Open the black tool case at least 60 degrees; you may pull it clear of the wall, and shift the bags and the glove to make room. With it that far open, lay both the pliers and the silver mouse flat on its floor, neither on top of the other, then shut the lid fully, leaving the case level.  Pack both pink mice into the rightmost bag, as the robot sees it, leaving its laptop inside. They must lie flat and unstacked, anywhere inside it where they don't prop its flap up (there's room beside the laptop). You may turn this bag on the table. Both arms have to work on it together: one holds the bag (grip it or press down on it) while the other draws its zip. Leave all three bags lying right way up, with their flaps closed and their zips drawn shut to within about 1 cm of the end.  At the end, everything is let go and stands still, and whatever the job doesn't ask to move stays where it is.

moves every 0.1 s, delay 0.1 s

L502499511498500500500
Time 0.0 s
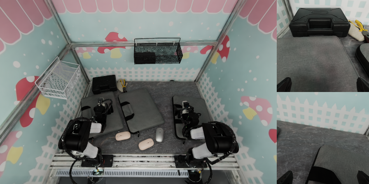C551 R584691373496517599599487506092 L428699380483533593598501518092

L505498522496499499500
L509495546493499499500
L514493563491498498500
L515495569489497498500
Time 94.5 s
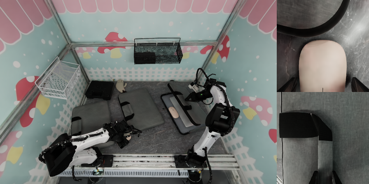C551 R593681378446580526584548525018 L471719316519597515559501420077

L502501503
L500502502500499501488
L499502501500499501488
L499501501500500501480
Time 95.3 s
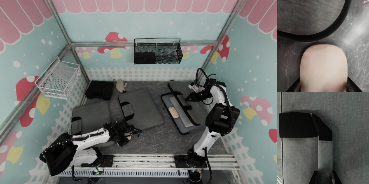C551 R593681378446580526584548525018 L471720316520597516559501420058

L500477501500500500489
L501456501500499500479
L503437502501499499479
L520436505500492496473
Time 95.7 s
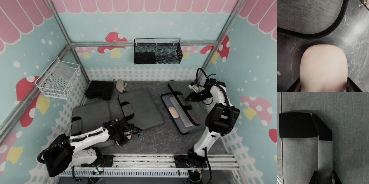C551 R593681378446580526584548525018 L472713317520597516560501420058

L533446503497485494473
L554470504493475491473
L569487508492466487490
L582494514492460483490
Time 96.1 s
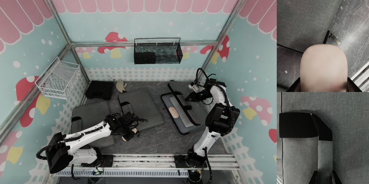C551 R593681378446580526584548525018 L488698319524596516572493431058

L591491521495456479490
L597484527498454476490
L600481529499453475490
L599482528498453474490
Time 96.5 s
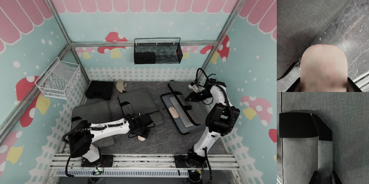C551 R593681378446580526584548525018 L512700322529594519589481460058

L597484528498453475490
L592486526498455477490
L589487526498458478490
L576491524499466482490
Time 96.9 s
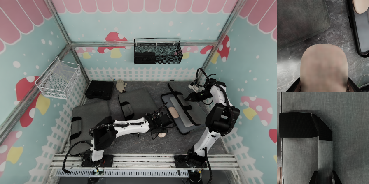C551 R593681378446580526584548525018 L543700328537588530592462499058

L564494522499473486490
L551500520500481492490
L545504518500487496490
L534506513501492499490
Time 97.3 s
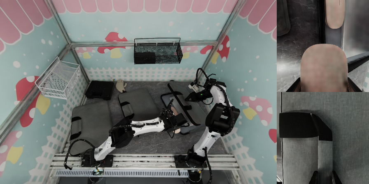C551 R593681378446580526584548525018 L566700335541583538583449522058

L525507509501495501490
L510504503501497502490
L503500500501498502490
L498497499502499502490
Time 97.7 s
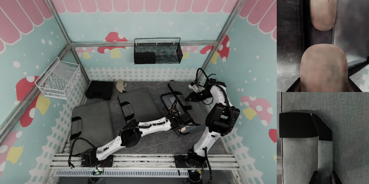C551 R593681378446580526584548525018 L575704338540583539582448526058

L500495499
L502494500
L502494500
L502494500
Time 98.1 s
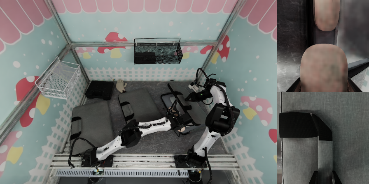C551 R593681378446580526584548525018 L574704338539583539582450526058

L502497500
hold
hold
L499502501
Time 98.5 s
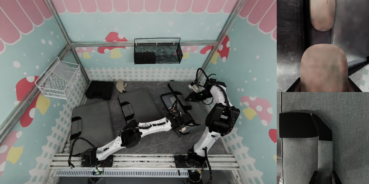C551 R593681378446580526584548525018 L575702338539582541582448525058

L499503500
L499503500
L499503500
L499503500
L499503500
L499503500
L504509501
L508515502
L512519503499500500505
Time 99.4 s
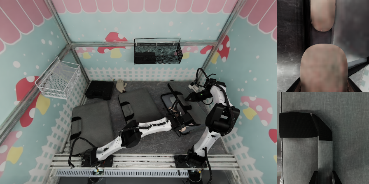C551 R593681378446580526584548525018 L575703338539583541582449525058

L513517505
L512509506
L510504507
L509500506
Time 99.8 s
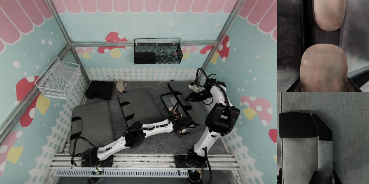C551 R593681378446580526584548525018 L578712339537584541583451526058

L508500505
L505498503
L503496502
L502494502500500499514
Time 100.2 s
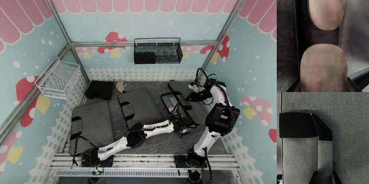C551 R593681378446580526584548525018 L580714340538583541583450525058

L503493502500500499509
L502494502500500499505
L500497501
L497490499
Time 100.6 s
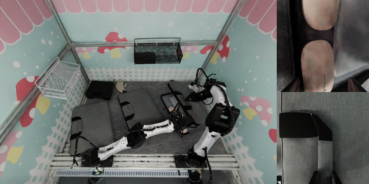C551 R593681378446580526584548525018 L581712340539582541582448525067

L496479498
L491464493
L485455488
L479460486504506502494
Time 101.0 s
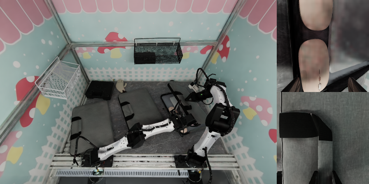C551 R593681378446580526584548525018 L580708340538583541582449525067

L479453487509511501494
L485451489516520499488
L496450494521526495491
L497459496526533497484
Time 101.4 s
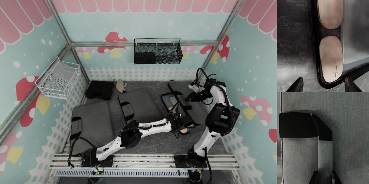C551 R593681378446580526584548525018 L570704336535584541589456515056

L497465497530538498488
L498466497533542499481
L499463497535546498487
L502460498536548497481
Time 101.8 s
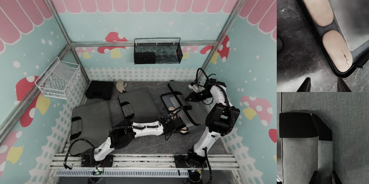C551 R593681378446580526584548525018 L563705334545578544589463474033

L502459496537550497487
L502459497537550497483
L500461497537550497490
L503462497532543496488
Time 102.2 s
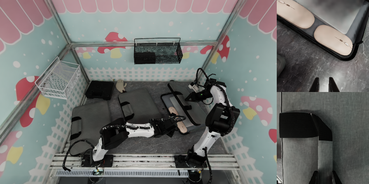C551 R593681378446580526584548525018 L558704332560570540568482429009

L504463495527536495494
L508464495518525493500
L508467495512516492500
L508469496507510492500
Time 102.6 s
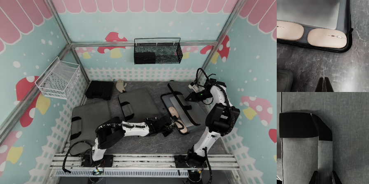C551 R593681378446580526584548525018 L557702332569564533543500410000

L506471497505507492500
L505472498504505492500
L504472498503505492500
L504475499503503493500
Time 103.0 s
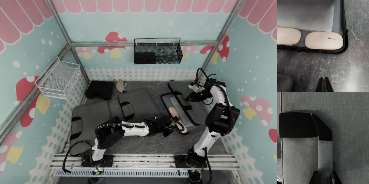C551 R593681378446580526584548525018 L558698331573561531538502407000

L503483500502502495500
L502495500
L500504499
L498506500
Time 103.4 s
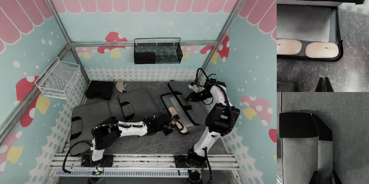C551 R593681378446580526584548525018 L560693331577556531536502407000

L498506500
L499505500
L499504500
L500504500
L500504500
L499504500
L499504501
L500503500
R496507498502500496490 L500504500
R493513497503500492490 L500503501
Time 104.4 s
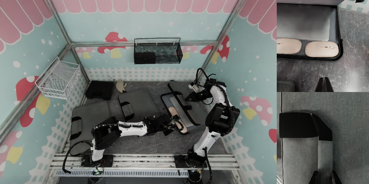C551 R592681378446580526584548525018 L559693331577556531536502407000

R489522496504500487490 L500503500
R489525497506500483490 L500503500
R489528497507500481490 L500503500
R491531498507501480490 L500503500
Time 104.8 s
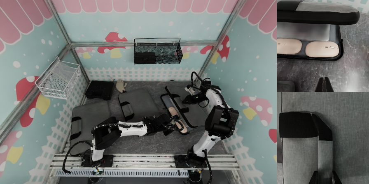C551 R588688376455584529588538527018 L559693331577556531536502407000

R494532500507501480490 L500503500
R496532501508502480490 L500502500
R498532501508502481490
R499533501507502481490
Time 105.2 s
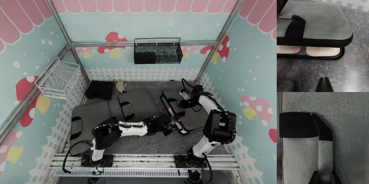C551 R584698374470589533593520530018 L559694331576557531536502407000

R502527502506502484490
R504523503505502486490
R505515503504502490490
R506510503503502492490
